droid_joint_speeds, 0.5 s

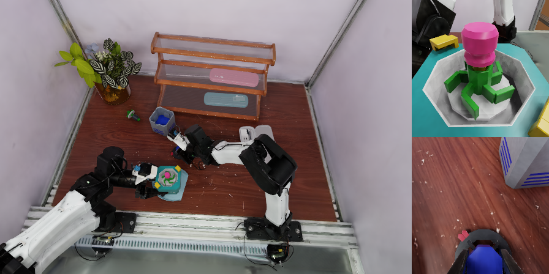R joints 50 110 57 8 -9 -10, 299 69 32, 34 62 -71, 88 -48 0, 30. L joints -26 34 16 -13 58 27, 106 88 162, 2 -96 -28, -100 -2 0, 58. Camera -135 -40 883, 51 0 -86, 4 -100 2

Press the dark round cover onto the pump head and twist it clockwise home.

[0.00, -0.19, 0.11, -0.42, -0.07, -0.07, 1.00, 0.00, 0.00, 0.00, 0.00, 0.02, 0.00, 0.82]
